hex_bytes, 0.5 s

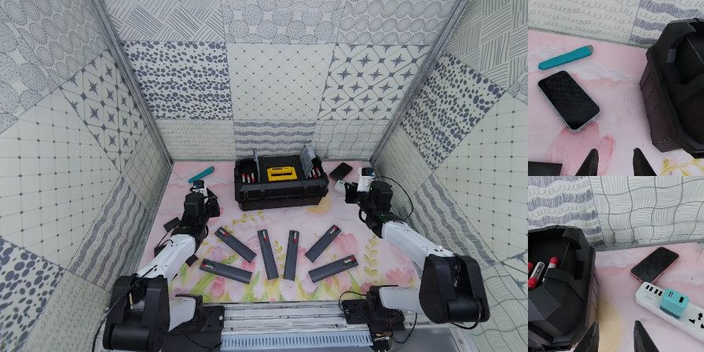R 365 682 542, -11 37 92, 99 13 6, 25. L -200 715 487, 4 48 88, 98 -17 5, 26. Camera 877, 1 76 65, 100 -2 0

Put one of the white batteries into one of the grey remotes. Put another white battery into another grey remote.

AA65548869CF349975CBCB99B637396B749562BCB9
